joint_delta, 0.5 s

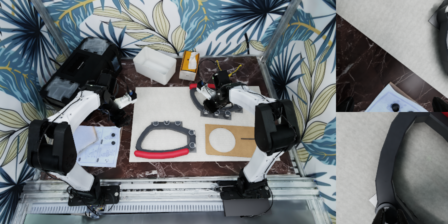R joints 12 102 66 -33 -10 -26, 377 -198 61, 28 24 -93, 64 -77 0, 16. L joints -13 94 67 -51 10 40, 321 203 97, 15 -22 -96, -81 -59 1, 92. Camera -114 6 887, 49 -1 -87, -4 -100 -1

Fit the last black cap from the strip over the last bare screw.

R503503483510499503492 L500500500500500500501
